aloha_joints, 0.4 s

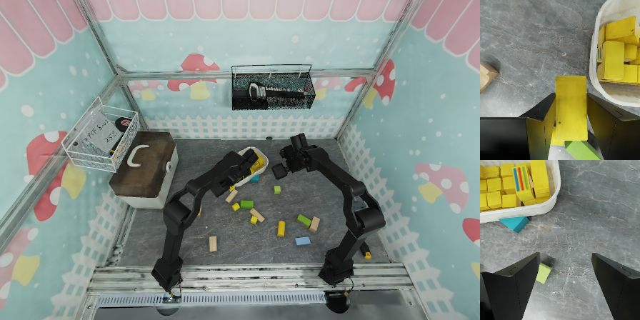R joints -32 101 81 -42 -4 -9, 416 -179 140, 43 19 -88, 42 -91 1, 55. L joints 15 117 101 -70 -22 -78, 355 93 115, 29 25 -93, 64 -77 -1, 24. Camera -124 53 887, 62 -2 -78, -2 -100 1
[0.270, 2.042, 1.763, -1.218, -0.383, -1.369, 0.28, -0.556, 1.768, 1.420, -0.733, -0.065, -0.149, 0.63]

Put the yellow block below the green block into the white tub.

[0.331, 2.302, 2.157, -1.298, -0.371, -1.228, 0.16, -0.522, 1.349, 1.084, -0.864, 0.002, 0.000, 0.70]
